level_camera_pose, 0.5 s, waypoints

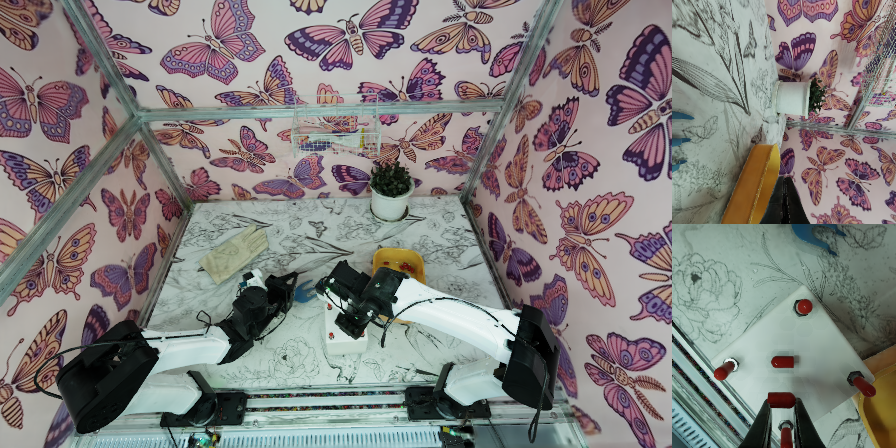R 19 724 297, -23 96 16, 56 0 83, 17. L -131 722 428, 44 22 87, 10 -97 20, 0. Camera 874, -1 76 65, 100 2 0
R505681324477596516556500583017 L467680357544522587510403520000

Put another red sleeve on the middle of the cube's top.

R505686324477596516557500582014 L467680357544522587510402520000
